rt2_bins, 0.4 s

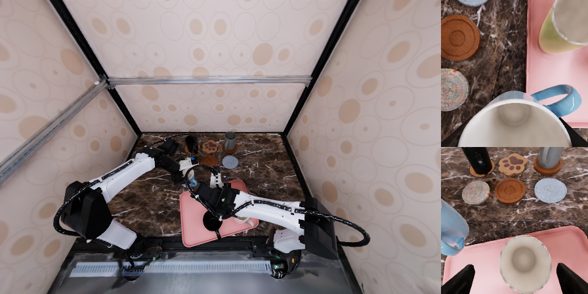R 232 -35 160, 73 9 -68, 6 -100 -7, 95. L 300 109 138, 9 -44 -89, -97 -25 3, 81. Camera -61 -58 798, 64 -1 -77, -1 -100 0

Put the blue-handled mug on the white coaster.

0 101 135 128 127 125 125 0 148 130 129 128 128 139 76
